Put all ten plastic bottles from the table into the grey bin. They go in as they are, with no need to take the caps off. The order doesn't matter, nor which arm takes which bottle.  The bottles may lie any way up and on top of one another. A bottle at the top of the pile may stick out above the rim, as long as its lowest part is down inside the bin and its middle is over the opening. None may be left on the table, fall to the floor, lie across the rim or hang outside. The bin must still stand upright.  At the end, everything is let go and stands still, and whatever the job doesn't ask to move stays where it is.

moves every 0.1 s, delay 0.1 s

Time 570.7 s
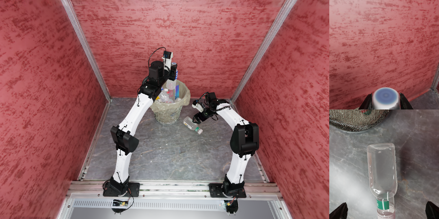C550 R564698389466591524576511564088 L518606418548500588588499452029

R498523492490498497500 L510480494509503497490
R500520492491499497500 L508478493509503497490
R500519491491499498500 L507477493509502496490
R500519491491499498500 L507478493509502496490
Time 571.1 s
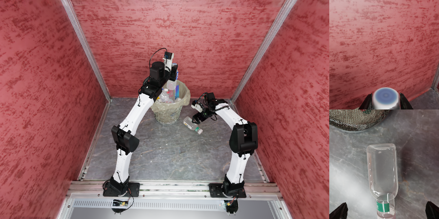C550 R563699389467591524576511564088 L518607419548500588588500452029

R500519491491499498500 L507478493509502496490
R500517491491499498500 L506481493508502497490
R500512491493499499500 L503486495506501498490
R501505493496499499500 L500490497503501499490
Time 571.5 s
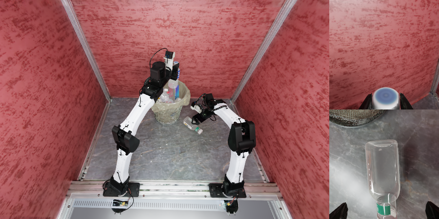C550 R563703388468593519576513564088 L520604418549495587587501451029

R501500496 L499493497
R500499498 L499494497
L498494497
L498494498
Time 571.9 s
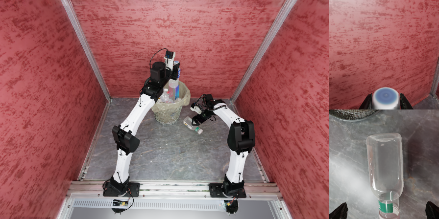C550 R563704387468594516575515564088 L521603418550493587587501450029

L498494498
L498495498
hold
L499504501
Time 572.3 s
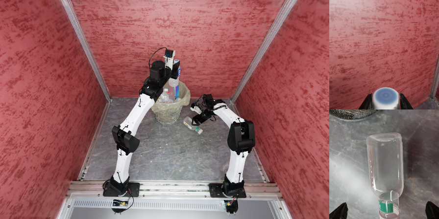C550 R563704387468594516575515564088 L521601417550491586587501450029

L499505501
L500504501
L500503500
L500503500
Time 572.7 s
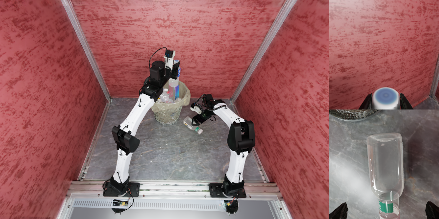C550 R563704387468594516575515564088 L521601417550492586587501450029

hold
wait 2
R499506501 L501509501
R497513501500499500500 L503517502498500501490
R494523502500497500500 L503525502497500501509
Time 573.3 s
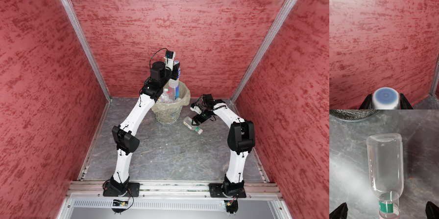C550 R563704387468593516575514565088 L521606418550495586587501450029

R493535500499495500500 L502520498499500500500
R493545499498496500500 L501515495501500499500
R494550498497497500500 L500508493503501498500
R494543500 L500501492505501497500
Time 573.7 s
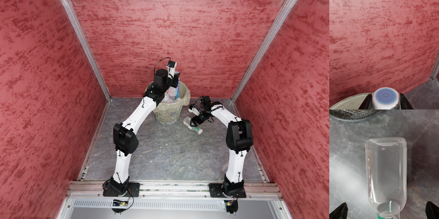C550 R561711388468593516573513567088 L523624420550508586587501450029

R495537501 L501498492505501497500
R496528501 L501492492506501496500
R497523499 L501487492506501496500
R498519497 L500481491507500496500
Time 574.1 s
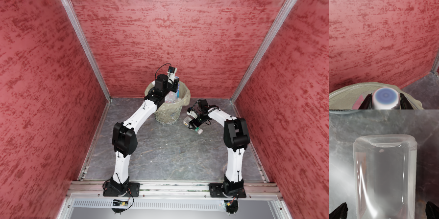C550 R559719389468593516572513568088 L523632420550510586586501449029

R499517495 L499478492506500496500
R500516494497501500476 L499477492506500497518
R500516493496501500476 L498476493506500497518
R501516493496501500465 L498476493505500497523
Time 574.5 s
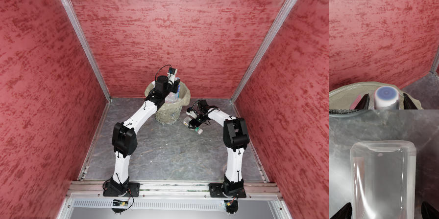C550 R559719390467593518571512569072 L524633420551509586586501449041

R501517492496501500477 L498477493505500497514
R501516492496501500460 L496477491505500497507
R502514492496501500460 L495480489504500498500
R505504491496501500460 L493486487
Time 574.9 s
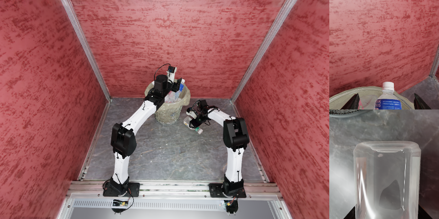C550 R559720390467593518571512569055 L523627418551505586586501449059

R507494490496500500460 L492492486
R514482487497502501490 L492496485
R520469485498503502490 L491496484
R519467484498503502490 L494499488
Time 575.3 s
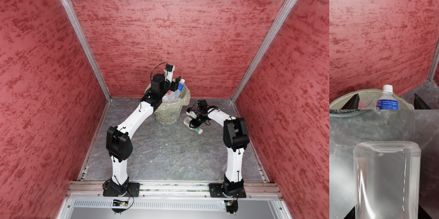C550 R559719389467593517572513569055 L520621413551501586586501449059

R519456489502503504490 L495501490497500501500
R515450491505503506490 L495505492496500502500
R514445490507504507490 L495510491495500503500
R511454491506503506490 L497512494494500503500
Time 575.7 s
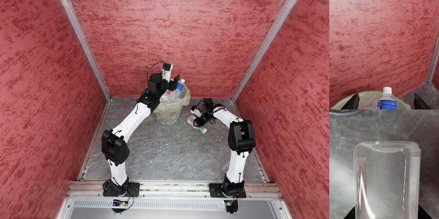C550 R564711387467593519574513566055 L518616409551498586586501449059

R507454492506503506490 L495512494494500503500
R505453492507504506490 L493511494494500503500
R505448492508505506490 L491512493493500504500
R505453494507505506490 L492512496494500504500
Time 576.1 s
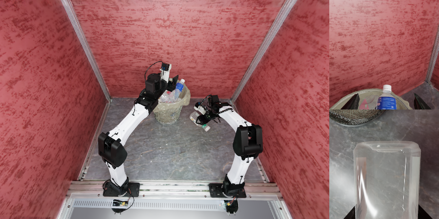C550 R567698386464589527576511564055 L516613405551499586586501449059

R503451495508505506490 L491513496493500504500
R502450497509505507490 L489517497492500505500
R501442498511506507490 L486519498491500506500
R501445500511505507490 L486519501491500505500
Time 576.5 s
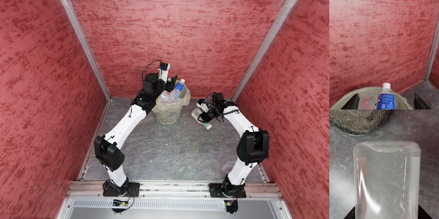C550 R568688384463586534578510562055 L513611401552500585585501448059

R499441501512505507490 L485520501491500505500
R497440502513505507490 L485520501491501506500
R496437501513505507490 L483521501490501506500
R497444501512504507490 L486520502491501505500
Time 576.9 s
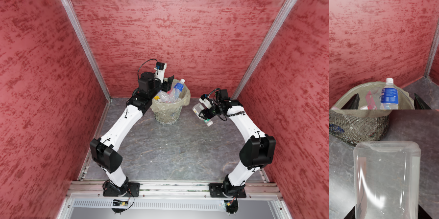C550 R568676385461582543580508559055 L509611400552504585585501448059

R494442502513504507490 L486519501491501505500
R490442502513504507490 L486518501491501506500
R486437504515504508490 L483518500491501506500
R488444502513503507490 L485515501492501505500
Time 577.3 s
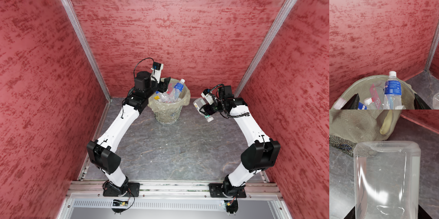C550 R566665387459576551582506557055 L504613399552510585585501448059

R487443504514504506490 L485512500492501504500
R484442507516504506490 L485510499492501504500
R480438509517504507490 L482510499492501505500
R485446509515503506490 L485508499494501504500
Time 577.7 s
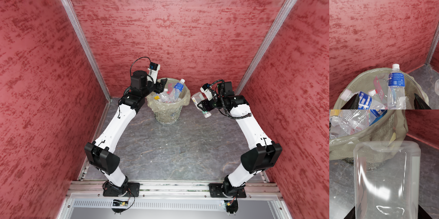C550 R560654388457570557583506556055 L500615399552516584585501447059

R484445512516504507490 L484509499493501504500
R481447516517504507490 L484510499493501504500
R475446518518504508490 L482511500492501505500
R480454517515503507490 L485511500493501504500
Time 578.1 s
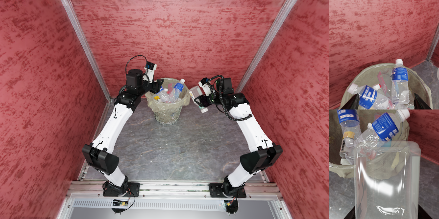C550 R553643389454562564583504556055 L495615398552520583585502447059

R481454519515504508490 L485511499492502504500
R479451520516504508490 L483513499492502504500
R476450520517503508490 L481513499491501504500
R473447520519503509490 L479515500491501505500
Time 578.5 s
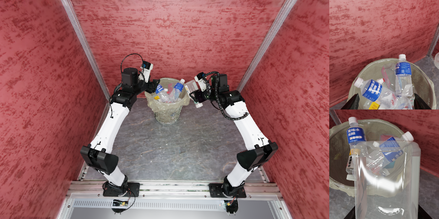C550 R545636394452554569583503556055 L490616398551525582585502447059

R473446520519503510490 L479515499490502505500
R482453517517503509490 L485515499491502504500
R480453518517503510490 L486518500491502504500
R478453518518503510490 L487522501490502504500
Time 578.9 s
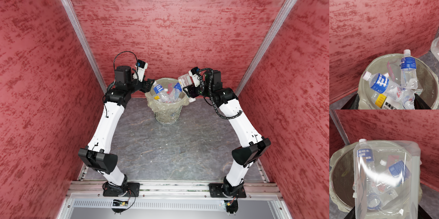C550 R536629398449545573582502557055 L483615397551529581584503447059

R471449521520503512490 L484522502489502504500
R467449522521503513490 L482519503490501503500
R468452523521503513490 L485521504490502503500
R470453523521503514490 L487526506489502503500
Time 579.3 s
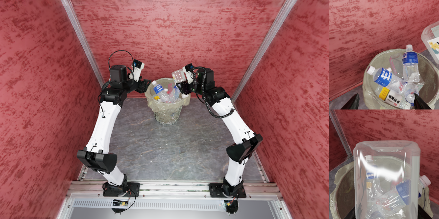C550 R525625403446535577582501557055 L478615395550532580584503446059

R474456521520503513490 L489527507489502503500
R477458519519503513490 L490527508489502503500
R482459516518503513490 L491527508489501502500
R485459513518503513490 L491528508489501502500
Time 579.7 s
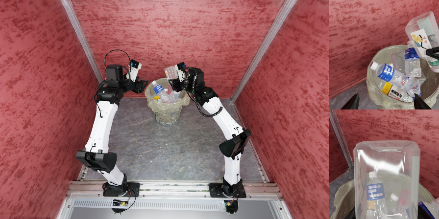C550 R515624410444524579582500558055 L475615394550535579584504445059

R488460511517503512490 L491527508489501502500
R490460509516503512490 L491525509490501502500
R492461507515503511490 L491525509490501501500
R494462506514503511490 L491526508490501501500
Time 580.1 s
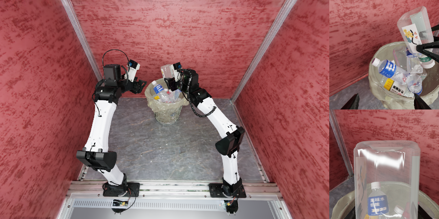C550 R509624414443517581582500557054 L473616394550538578584504445059

R495461505514503510490 L491526508490501501500
R496462505513502510490 L491525508490501501500
R499462503512502509490 L493524509490501501500
R499464502512502509490 L494524509490501501500
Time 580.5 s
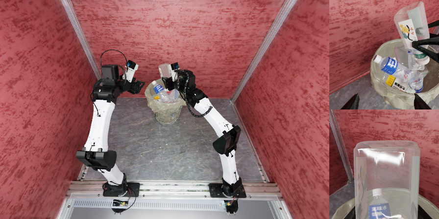C550 R506624416443512581582500557054 L470617394549540577583504445059

R499465502512502509490 L494524508490501501500
R499465501512502509490 L494525508491501500500
R499467502511502509490 L493525508491501500500
R499468502511502509490 L493525508491501500500
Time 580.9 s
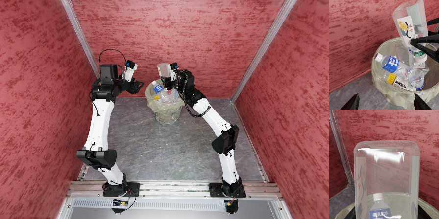C550 R504623417443509582582500558054 L469617394549541577583504445059

R501468501510503508490 L495525508491501500500
R503466500510503508490 L496524508491501500500
R504465499509502508490 L498524508491501500500
R505464499510502508490 L497524509491500500500
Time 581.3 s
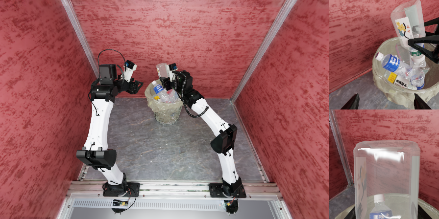C550 R503624417443507582582500557054 L468618394549541576583504444059

R505464499509502508490 L497523509491500500500
R506466499509502507490 L497523509491500500500
R505470499508502507490 L498520508492500499500
R504479499506502505490 L499514504495500499500
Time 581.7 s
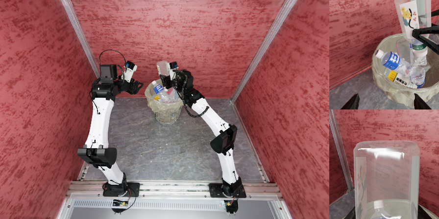C550 R503620417443502582582500557054 L468621395549545574583501444059

R503487499503501503490 L500504500
R503493499 L500498498
R502496498 L500498498
R501498499 L500498499
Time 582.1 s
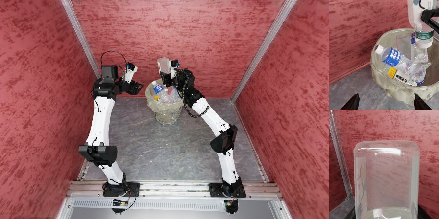C550 R503616418444497583583501556054 L468624396550547573583499444059

L500498499
L500498499
L500498499
hold
L500498499
L500497499
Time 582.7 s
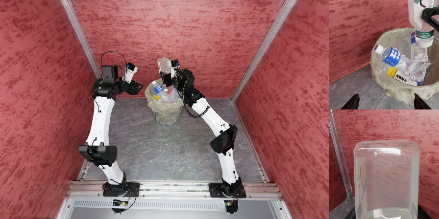C550 R503616417444496583583501556054 L468625396550548573583499444059

L500497499
L500497499
L500497499
L500496500
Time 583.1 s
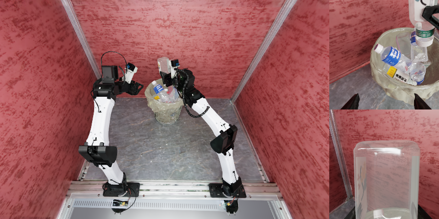C550 R503615417444496583583501556054 L468625396550548572583499444059

L500497500
hold
hold
hold
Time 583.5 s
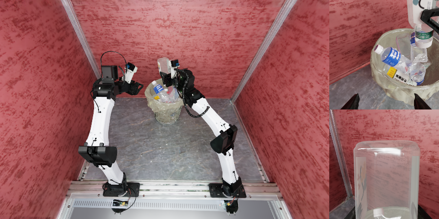C550 R503616417444497583583501556054 L468624396550547573583499444059

hold
R502506498499500499490
R504513497498500498490
R506524495496500497509
R508529493496500497500
R509528492497500497500
R509525491498500498500
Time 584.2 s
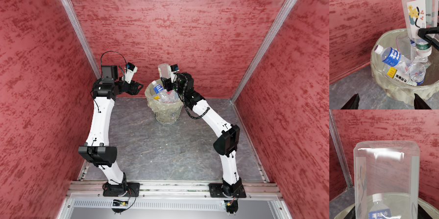C550 R505626416445507583583501555055 L468624396550547573583499444059

R510522491499501499500
R511522491499501499500
R511520492500501500500
R511518494500501500500
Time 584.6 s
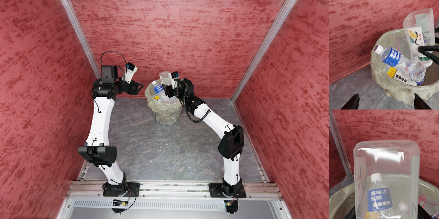C550 R507637413445514582583501555056 L468624396550547573583499444059

R509512496
R508508497501501501500
R506502497
R505498498
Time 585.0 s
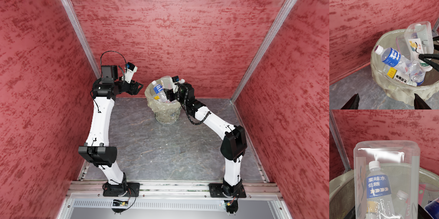C550 R509643411446517582584501555056 L468624396550547573583499444059

R504496499503500502518
R504496499503500502518
R504497499502500501524
R504499499501500501514
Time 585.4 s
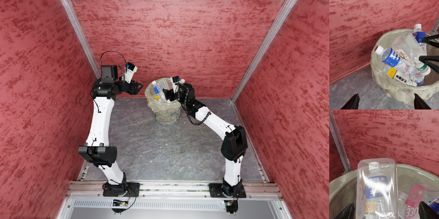C550 R509642411446516583584501555072 L468624396550547573583499444059

R506492494501500500508
R508486489
R511474483
R513468478
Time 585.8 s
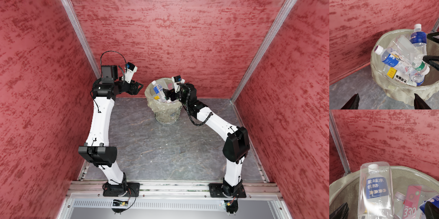C550 R511639410446513583584501554086 L468624396550547573583499444059

R517470477497500498500
R519474479495499496500
R525482485492499494500
R531487490491498493500
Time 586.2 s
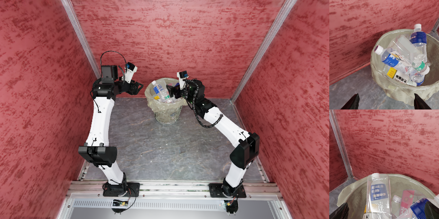C550 R516627403446510583584501554086 L468624396550547573583499444059

R535496493489497491500
R536503495487496490500
R535508495486495489500
R534512495485494489500
